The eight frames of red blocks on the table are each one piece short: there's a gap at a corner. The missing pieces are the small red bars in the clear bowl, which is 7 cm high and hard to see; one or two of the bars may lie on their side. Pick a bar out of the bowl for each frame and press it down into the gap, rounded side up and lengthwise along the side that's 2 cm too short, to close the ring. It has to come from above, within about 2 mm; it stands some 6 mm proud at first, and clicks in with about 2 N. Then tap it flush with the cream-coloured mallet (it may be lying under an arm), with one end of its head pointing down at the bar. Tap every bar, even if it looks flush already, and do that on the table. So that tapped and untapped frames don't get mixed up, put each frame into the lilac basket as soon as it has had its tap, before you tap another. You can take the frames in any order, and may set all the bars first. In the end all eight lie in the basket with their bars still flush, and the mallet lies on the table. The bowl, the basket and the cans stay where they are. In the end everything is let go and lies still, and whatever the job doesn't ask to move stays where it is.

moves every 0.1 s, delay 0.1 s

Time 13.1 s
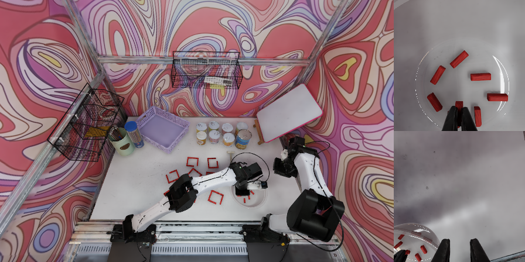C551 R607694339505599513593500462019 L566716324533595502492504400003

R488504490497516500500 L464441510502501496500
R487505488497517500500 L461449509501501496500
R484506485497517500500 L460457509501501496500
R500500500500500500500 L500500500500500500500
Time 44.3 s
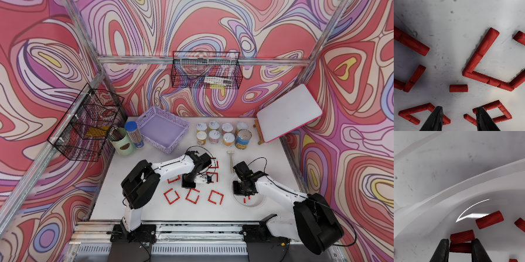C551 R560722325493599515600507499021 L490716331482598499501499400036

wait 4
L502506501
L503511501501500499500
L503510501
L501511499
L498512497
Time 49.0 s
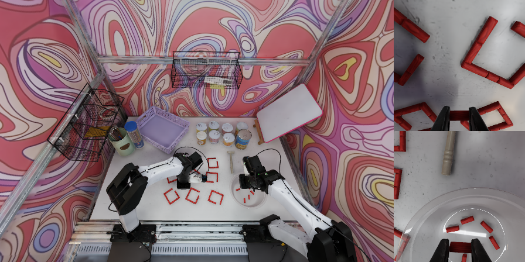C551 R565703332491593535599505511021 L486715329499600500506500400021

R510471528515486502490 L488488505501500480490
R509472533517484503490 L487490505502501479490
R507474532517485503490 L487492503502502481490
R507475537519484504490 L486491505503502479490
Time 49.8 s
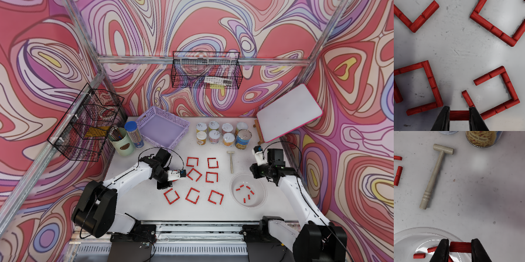C551 R578697348481583552596505526021 L470712329531595502514498401021

R505485538520484505490 L487495504504504480490
R505491538522483505490 L486495504506504479490
R504497538523482506490 L486496504507505476490
R503497531520485505490 L488496502506504479490
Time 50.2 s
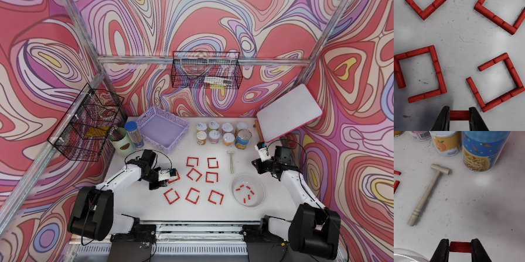C551 R583698358471575560593506537021 L462713330547588505517496401021

R502506527520485506490 L490496503507504479490
R499510525522483507490 L493497502508505477490
R499510522520485506490 L493500501506504480490
R499515518520486506490 L493500501506503478490
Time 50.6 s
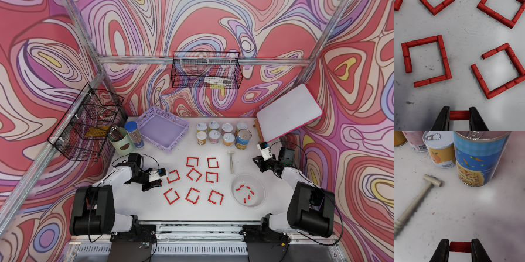C551 R587705365461565565589507545021 L455714330561579509519497402021

R496511517522485506490 L497498502508503478490
R497509514520487505490 L498498501507502479490
R495509510517489504490 L501497500506502481490
R493503508516490503490 L504495501506502483490
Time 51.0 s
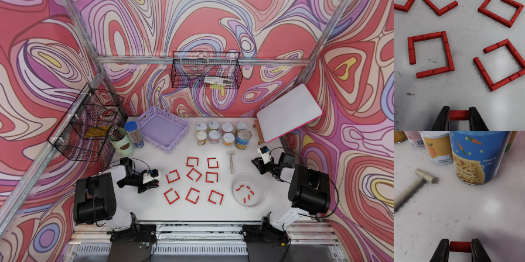C551 R589715369452555568585508553021 L452716331573567512518497402021

R493500506514491503490 L505495500505501486490
R494501503511493502490 L505499500504500489490
R494500501509494502490 L505503500503500492490
R493500500507495501490 L503506501502500493490
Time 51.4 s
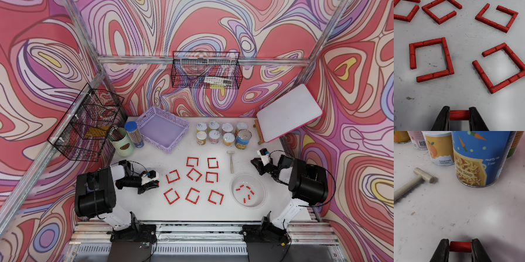C551 R589719371448548571582504557021 L452717330579560513517498401021

R493499499505495502490 L502503502502500494490
R494499498504496502490 L502503503502499495490
R494501498504496502490 L502503503502499495490
R494502497503496502490 L502504502502499495490
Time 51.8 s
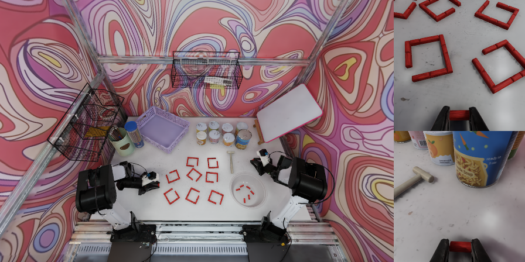C551 R589720371448547571582503558021 L452720330579559512516499401021

R494503497503496502490 L502504502501499495490
R493503497503496502490 L502504501501499495490
R493501497503496502490 L502502501501499495490
R493499497503496502490 L502500501501499495490
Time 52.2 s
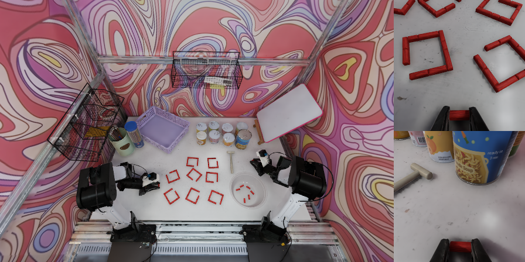C551 R589722371448546571581502558021 L452722330579559512516499401021

R494498496502497502490 L502498501501499495490
R493498496502497502490 L502497501501499495490
R493498496502497502490 L502497501500499495490
R493498496501497502490 L502497500500499496490
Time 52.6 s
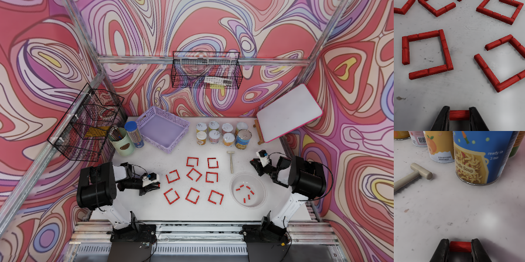C551 R589722371448546572581502558021 L452722330580558513516499401021

R494498497501497502490 L501497500500500497490
R496498498501498502490 L501498500
R497499499
R498500499
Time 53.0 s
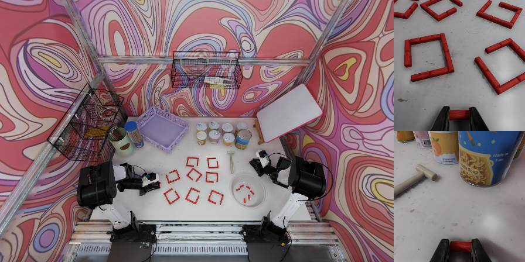C551 R587721371445544571580502560021 L453722331582556514517500401021

hold
hold
hold
hold
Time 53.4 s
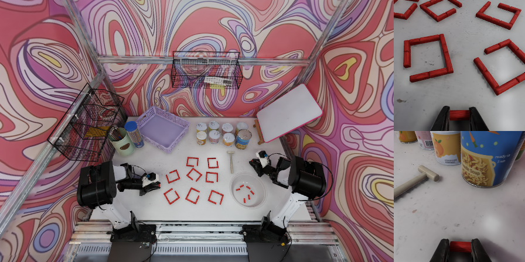C551 R587721370445544571580502560021 L453722330582556514517499401021

hold
hold
hold
hold
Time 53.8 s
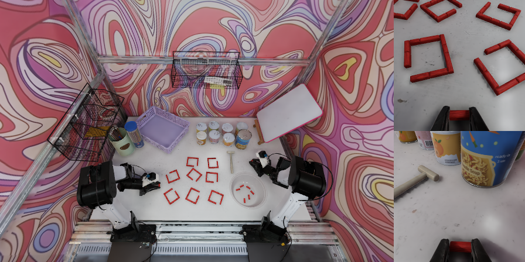C551 R587721370445544571580502560021 L453721331582555513517499401021

L500502500
L500503500
L500503500
L500502501
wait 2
